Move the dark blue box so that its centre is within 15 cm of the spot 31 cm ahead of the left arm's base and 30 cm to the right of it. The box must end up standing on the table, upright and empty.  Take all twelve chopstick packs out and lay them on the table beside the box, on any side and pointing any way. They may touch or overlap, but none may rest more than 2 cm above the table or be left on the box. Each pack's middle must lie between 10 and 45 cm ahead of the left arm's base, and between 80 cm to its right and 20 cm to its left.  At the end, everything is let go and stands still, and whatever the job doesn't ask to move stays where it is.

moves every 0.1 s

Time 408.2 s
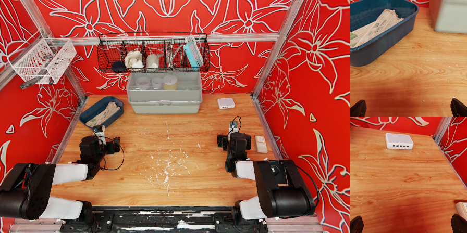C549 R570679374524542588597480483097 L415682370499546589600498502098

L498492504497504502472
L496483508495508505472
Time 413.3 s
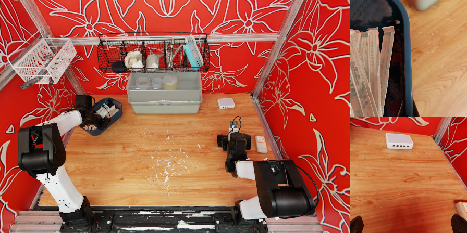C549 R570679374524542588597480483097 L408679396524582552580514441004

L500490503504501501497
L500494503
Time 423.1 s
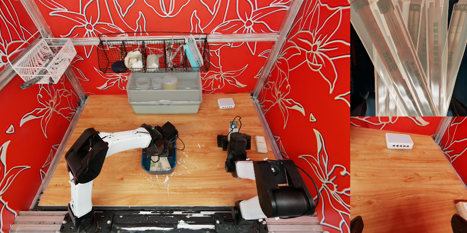C549 R570679374524542588597480483097 L478695355495596526600505502097

L503510502499501497500
L503507502
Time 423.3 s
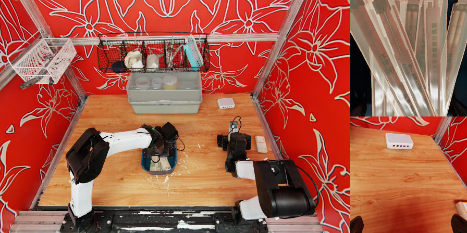C549 R570679374524542588597480483097 L479695355496596526600504502097

L501506500
L501506499
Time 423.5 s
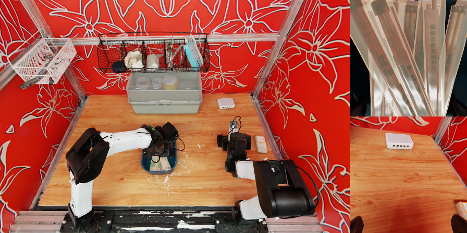C549 R570679374524542588597480483097 L479695356496596527600503502097

L500506499
L500506499
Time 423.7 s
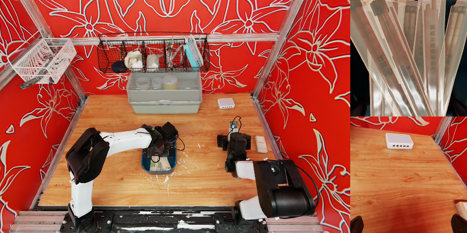C549 R570679374524542588597480483097 L479695356497596526600503502097

L500506499
L499506499
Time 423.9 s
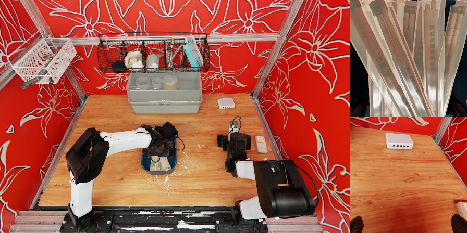C549 R570679374524542588597480483097 L479696356497596526600502502097

L499505498
L499505498
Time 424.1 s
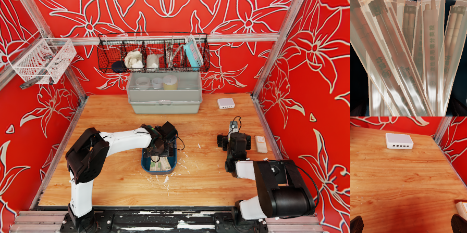C549 R570679374524542588597480483097 L479696356498597526600502502097

L499505498
L499505498499501500460
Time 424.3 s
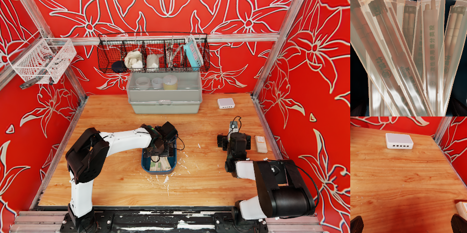C549 R570679374524542588597480483097 L479696356498596526600501502088

L499505498499501500460
L498505498499501501460
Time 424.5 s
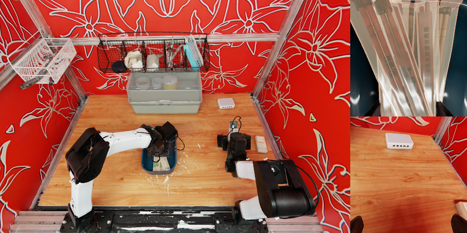C549 R570679374524542588597480483097 L479696356499596527600501502054

L497505496498501501460
L497505496498500501460
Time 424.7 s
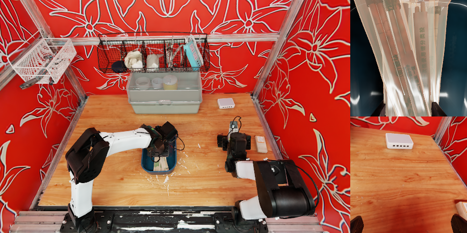C549 R570679374524542588597480483097 L480696356499596527600501502048

L497505496498500501460
L497505496498500501460
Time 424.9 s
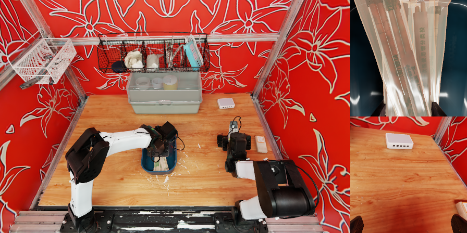C549 R570679374524542588597480483097 L480696356499596527600501502048

L497505496498500501460
L497499496
L497492496
L497486496
L498480497
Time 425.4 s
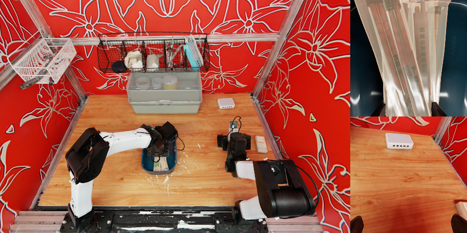C549 R570679374524542588597480483097 L479696356498596527600502501048

L499481497
L500481499
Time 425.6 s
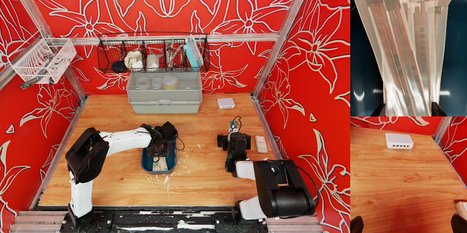C549 R570679374524542588597480483097 L478695355497597525600503501048

L502482501
L503483502
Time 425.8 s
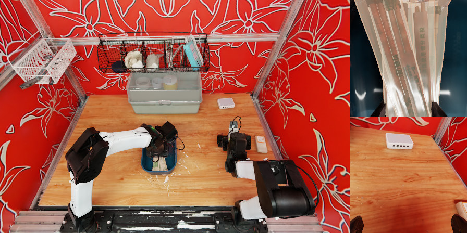C549 R570679374524542588597480483097 L478695355496597525600504501048

L503483502
L503483502
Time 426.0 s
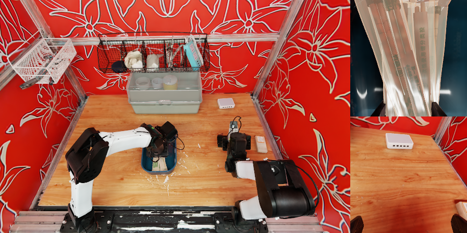C549 R570679374524542588597480483097 L478695355496597524600504501048

L504484503
L505486504502500497490
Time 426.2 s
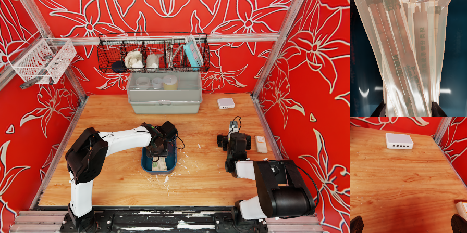C549 R570679374524542588597480483097 L478694355496597523600504501048

L504488504503500497490
L503491503502500498490
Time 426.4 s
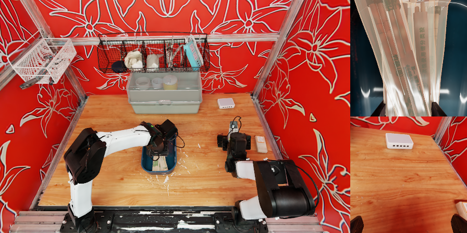C549 R570679374524542588597480483097 L479692355497597524600503501048

L502496502
hold
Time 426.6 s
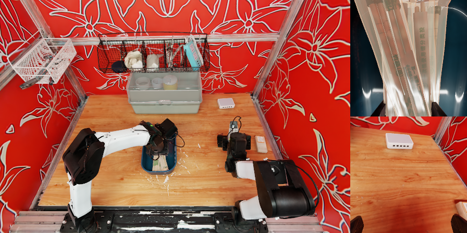C549 R570679374524542588597480483097 L479690356498597525600502501048

hold
L500502500
L500502500
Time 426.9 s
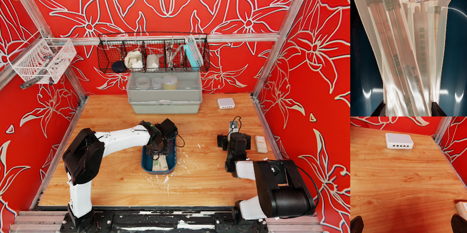C549 R570679374524542588597480483097 L479690355498597525600502501048

L500502500
L500502500
L500502500
L499502500
L499502500
L499502500
L499502500
L499502500
L499502500
L499502500
L500489500
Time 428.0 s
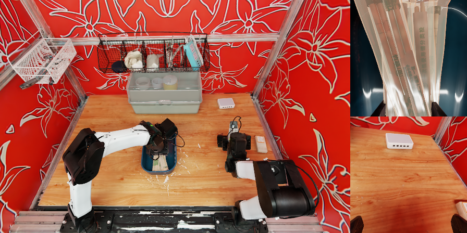C549 R570679374524542588597480483097 L479690355498597525600502501048

L500475500
L493455500
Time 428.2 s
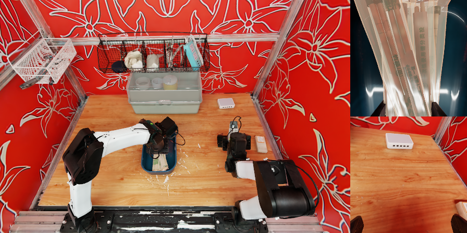C549 R570679374524542588597480483097 L480687356498597525600502501048

L484440498
L456449494
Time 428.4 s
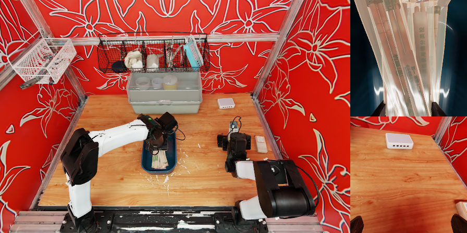C549 R570679374524542588597480483097 L478679357498597526600502502048

L433462491500502500490
L417482488
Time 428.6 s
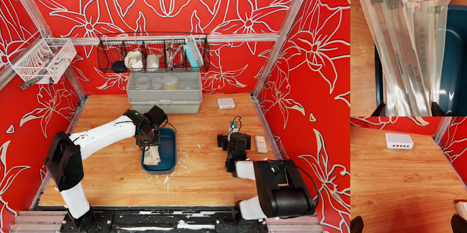C549 R570679374524542588597480483097 L467672357499596527600500504048

L415496487498504502490
L427513488498506501490
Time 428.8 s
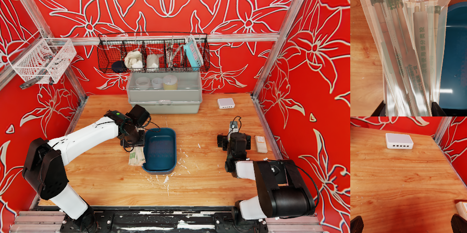C549 R570679374524542588597480483097 L451672355496597525600503505048

L439523492499507500490
L465540496501508499490
